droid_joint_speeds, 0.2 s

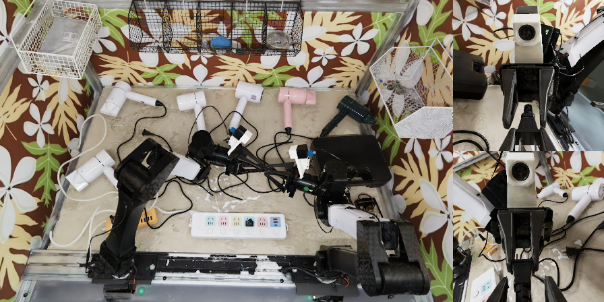R joints 2 73 14 48 -64 16, 256 -137 159, 38 92 -10, 81 -38 -44, 35. L joints -38 127 63 77 72 -38, 270 -103 163, -35 -94 6, -84 34 43, 24. Camera -119 -17 898, 52 2 -86, 2 -100 -1

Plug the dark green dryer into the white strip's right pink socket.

[-0.01, -0.02, 0.00, 0.02, -0.02, 0.02, 0.62, 0.00, 0.00, 0.00, 0.00, 0.00, 0.00, 1.00]
